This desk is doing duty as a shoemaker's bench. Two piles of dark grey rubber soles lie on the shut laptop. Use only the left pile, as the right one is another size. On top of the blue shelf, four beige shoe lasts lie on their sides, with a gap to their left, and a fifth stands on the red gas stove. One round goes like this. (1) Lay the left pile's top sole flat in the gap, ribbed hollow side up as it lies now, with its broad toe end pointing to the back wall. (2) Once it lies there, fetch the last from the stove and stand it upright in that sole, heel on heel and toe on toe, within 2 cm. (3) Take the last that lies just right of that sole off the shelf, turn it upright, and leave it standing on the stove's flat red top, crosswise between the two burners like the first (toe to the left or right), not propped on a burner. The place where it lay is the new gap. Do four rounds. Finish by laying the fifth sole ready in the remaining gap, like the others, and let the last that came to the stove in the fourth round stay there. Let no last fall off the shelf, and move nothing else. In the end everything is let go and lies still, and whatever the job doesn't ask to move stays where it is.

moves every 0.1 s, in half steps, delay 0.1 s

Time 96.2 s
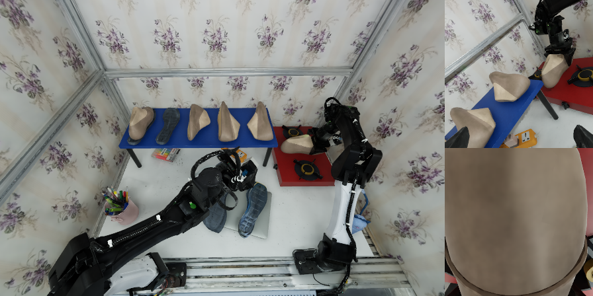C549 R610667396481597512498512401077 L521619343567504574562552441094

R446260455556482493490
R435264449558480495490
R421288440554474496490
R413308436552472496490
R393334436551464497490
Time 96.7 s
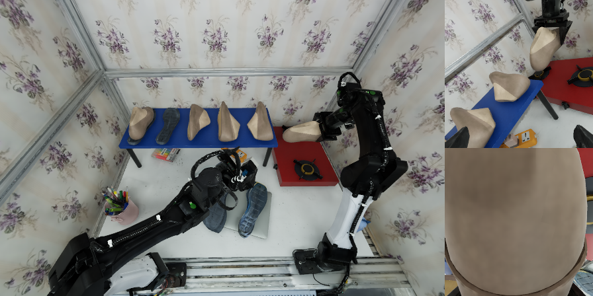C549 R599633388483592535511537408077 L521619343567504574562552441094

R375350437552458496490
R360376444551452497490
R356394455551448499490
R367414467549452499490
R379428474548456501490
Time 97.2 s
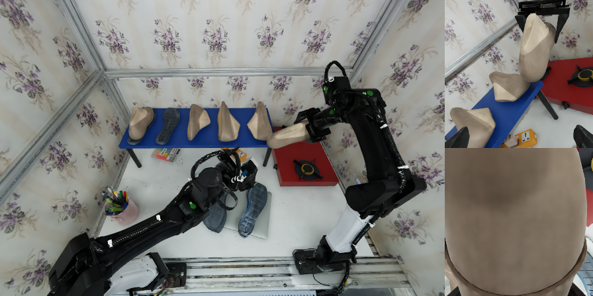C549 R574623376475588539537546420077 L521619343567504574562552441094

R397432479546462502490
R411426479546468504490
R428418484545474508490
R441416485543478511490
R457414489542482511490
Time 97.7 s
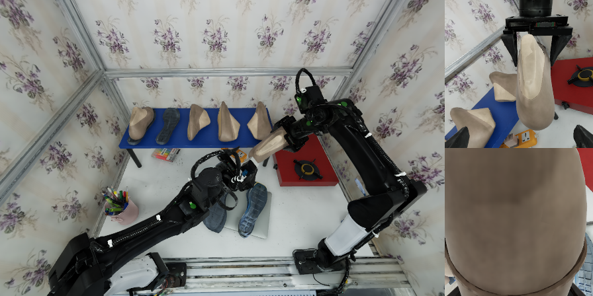C549 R554627369468587537557549434077 L521619343567504574562552441094

R465416492540486511490
R479416499538490512490
R489414505536494512490
R496412507534498513490
R498412509534498515490
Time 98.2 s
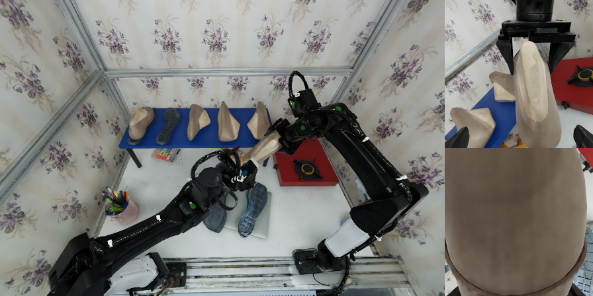C549 R549627367466586538562551440077 L521619343567504574562552441094

R497412507532498515490
R496412507532498515490
R497420505528498514490
R497436505523498511490
R496458507514498509490
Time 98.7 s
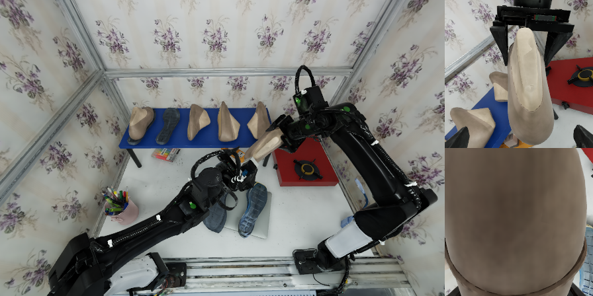C549 R549619367462580547560560447077 L521619343567504574562552441094

R496480507507500504490
R495498505
R497504505
R501506504
R501506504
R499506504
R499506502
R499506502
R501506504
R501506504
R501506504
R499506502
R500504502
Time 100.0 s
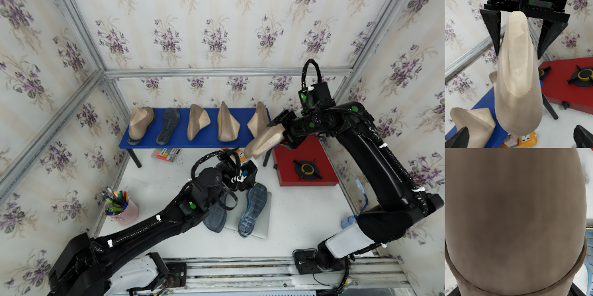C549 R548616367460577549559563449077 L521620343567505574562552441094

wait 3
L508498508505500497500
L515498519511500493500
L534496539514500491500
L548492557516500488500
L551478560514500489500
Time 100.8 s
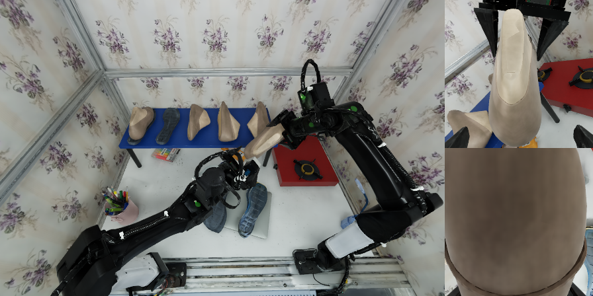C549 R548616367460577549559563449077 L526625347567504574561553442094

L546450557515500486500
L534434541515500484500
L526442533513502487500
L515460521510502490500
L510474516507502494500
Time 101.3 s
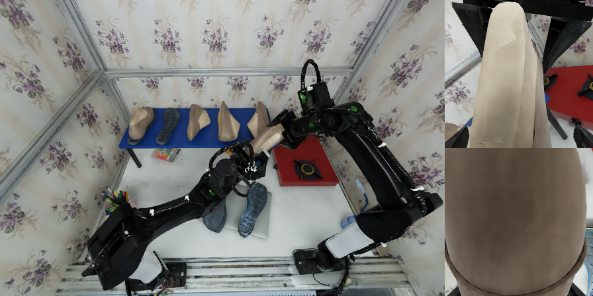C549 R548616367460577549559563449077 L533621355566499575564553444094

L506476509507500494500
L504474509507500494500
L504474509507500494500
L504474509505500495500
L504478507505500495460
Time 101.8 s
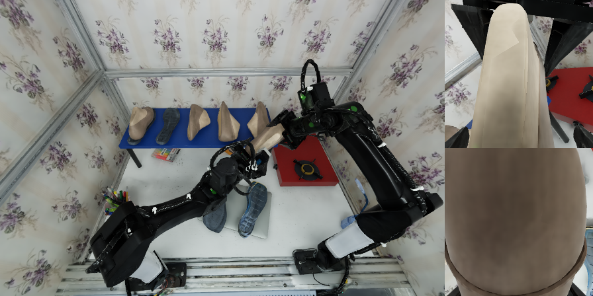C549 R548616367460577549559563449077 L533621356566498575564554445094

L501486504503500497460
L500496502501502498460
L500500500500502500460
L500498500500502500460
L500498500500500500460
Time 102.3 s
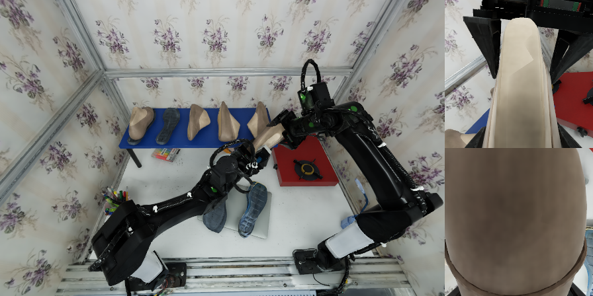C549 R548616368460577549559563449077 L533619357566495575565553446061

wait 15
L478492511496496499490
L456486524491492496490
L417474542484484493490
L380464556477476489490
R503498495503494495490 L337452566469464481490
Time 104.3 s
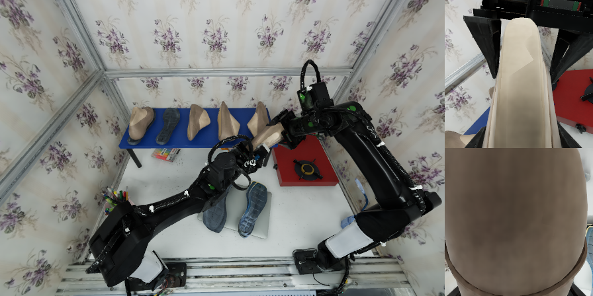C549 R546616368457577548555564447077 L531618358569500572561554441061

R511500495504496491490 L302442576463452474490
R527508494501500485519 L273438575459438466490
R544516496499506480520 L245434577458424460490
R569508486497512476517 L219428571459410454490
R555500465488510484500 L254398530477422454490
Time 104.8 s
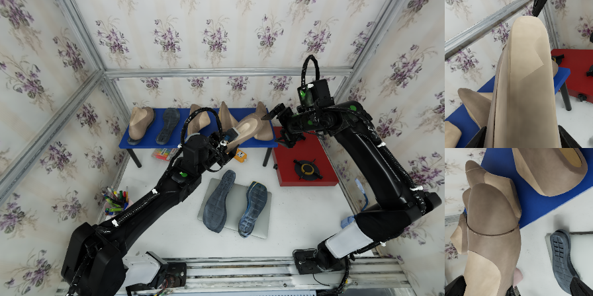C549 R547612369456573552558567454094 L492619371546523586579533449061

R536474453488504493500 L326378476488448449490
R533458447489502498500 L363374458494460448490
R529462448488502501500 L385386483496458448490
R526478451484502502500 L396406512494452448490
R515494460482502502500 L443430546498460455490
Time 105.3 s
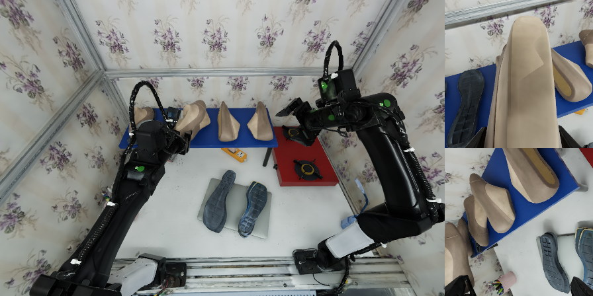C549 R554602363460573555560566455094 L463610369521531593597508476060

R507504468480502503500 L478452573500466463490
R497518480480500503500 L500466578505474470490
R491528490480500503500 L504464571511476477490
R487536499480502503500 L508444552518480481490
R484534504481502504500 L507422541527482484490
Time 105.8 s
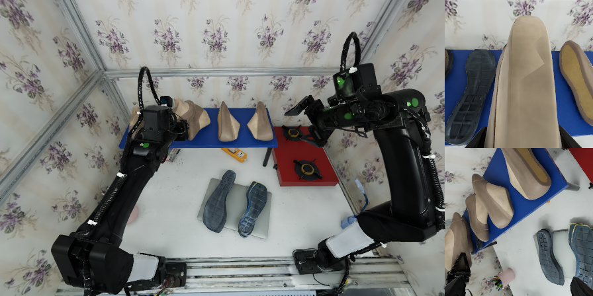C549 R558597357461574555561565455094 L459616383507546589599490497060

R485532506483502506500 L502408528532488487490
R483532506483502506500 L500406516534490488490
R485528506485502506500 L498410511533494490490
R489522505489502505500 L500414510533494492490
R494512501493502504500 L502414510533496492490
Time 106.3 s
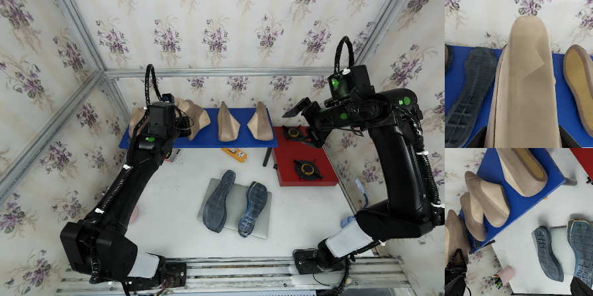C549 R557600358460576551560564451094 L459615385505545589599488501060

R498504499 L500414510533496492490
L502416510531498493490
L502420510532498495490
L504432507528500496490
L503450503522500497490
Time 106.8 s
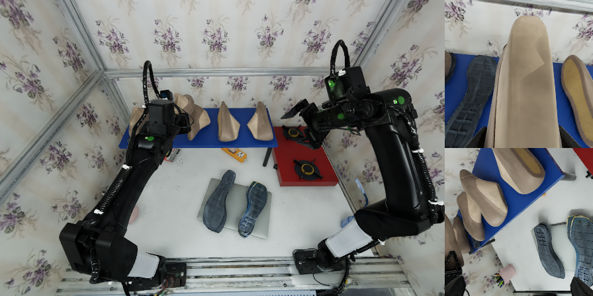C549 R556601358460577549558563449094 L459610386504539592599486502060

L500462500516500496490
L500474498510500498490
L500488498
R500496500
R500496500 L500508502
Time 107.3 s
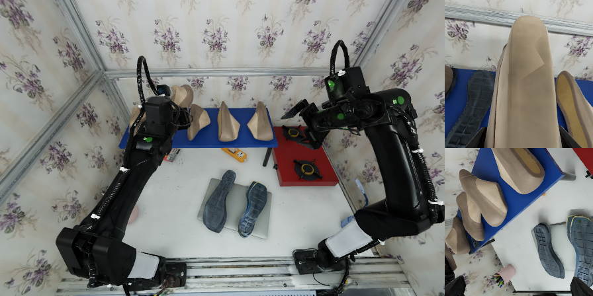C549 R556601358460577549558563448094 L459604386504531595599485501060

L500510502
R500496500 L500510502
R502496500 L500510502
R502496500 L500510502
L500510502
L500510500
L500508500
L500508502
L481520515493498506490
L462534529490498509490
L435554548485496514490
L410568562480494519490
L407578560478494519490
L418580552479498517490
